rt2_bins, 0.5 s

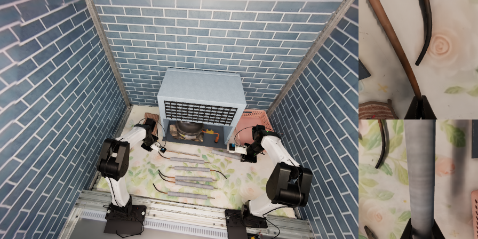R 284 -328 112, 1 16 -99, 97 -26 -3, 20. L 366 221 52, 12 -9 -99, -87 48 -14, 5. Camera -92 29 906, 64 3 -77, 4 -100 0

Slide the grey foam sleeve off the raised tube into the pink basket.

0 122 79 142 131 130 78 218 142 79 119 128 108 129 255
